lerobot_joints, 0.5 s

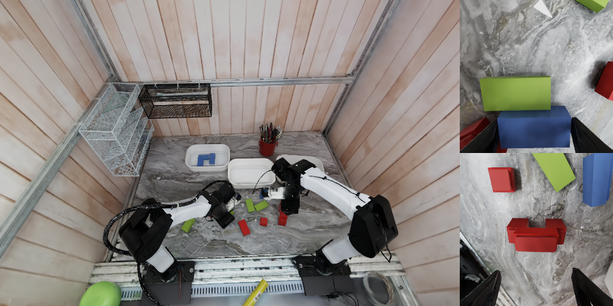R joints 29 87 67 -73 1 -47, 214 -192 117, -5 -4 -100, 97 -25 -4, 76. L joints -46 92 48 -31 1 6, 211 83 24, 15 -19 -97, -79 -61 0, 72. Camera -121 48 897, 63 0 -78, -3 -100 -2
{"right_j1.pos": 28.5, "right_j2.pos": 86.9, "right_j3.pos": 66.7, "right_j4.pos": -73.0, "right_j5.pos": 1.1, "right_j6.pos": -46.5, "right_grip.pos": 81, "left_j1.pos": -45.5, "left_j2.pos": 92.0, "left_j3.pos": 47.6, "left_j4.pos": -31.4, "left_j5.pos": 1.1, "left_j6.pos": 6.4, "left_grip.pos": 77}

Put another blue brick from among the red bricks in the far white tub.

{"right_j1.pos": 28.5, "right_j2.pos": 85.5, "right_j3.pos": 69.9, "right_j4.pos": -76.4, "right_j5.pos": 0.7, "right_j6.pos": -46.6, "right_grip.pos": 81, "left_j1.pos": -45.5, "left_j2.pos": 92.0, "left_j3.pos": 47.6, "left_j4.pos": -31.3, "left_j5.pos": 1.0, "left_j6.pos": 6.0, "left_grip.pos": 23}
